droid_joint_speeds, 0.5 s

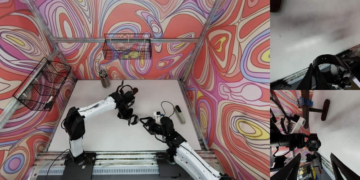R joints 29 34 14 -5 -26 76, 188 -116 158, 50 79 -36, -16 -33 -93, 74. L joints -48 110 93 -65 16 -38, 231 -20 127, -12 -29 -95, -16 -94 31, 6. Camera -125 -61 899, 63 0 -78, -1 -100 0

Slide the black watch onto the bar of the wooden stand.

[0.10, 0.46, -0.04, 0.54, 0.05, 0.11, 0.20, 0.00, 0.01, 0.00, 0.00, 0.00, 0.00, 1.00]
